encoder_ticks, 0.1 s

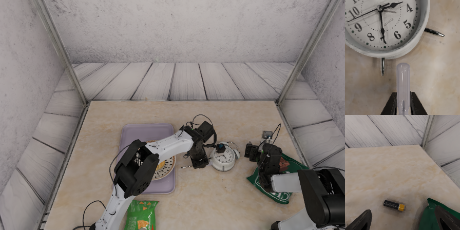R joints 2 89 22 44 16 1, 382 -339 87, 89 -25 -38, -23 -97 9, 88. L joints -47 127 101 -49 11 30, 312 -71 49, 4 -32 -95, -98 -19 2, 17. Camera -135 66 879, 66 -1 -75, -1 -100 0
2076,3062,2294,2549,2235,2059,88,1515,3496,3201,1489,2178,2395,17

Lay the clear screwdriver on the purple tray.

2076,3062,2294,2549,2235,2059,88,1575,3453,3263,1409,2194,2461,0
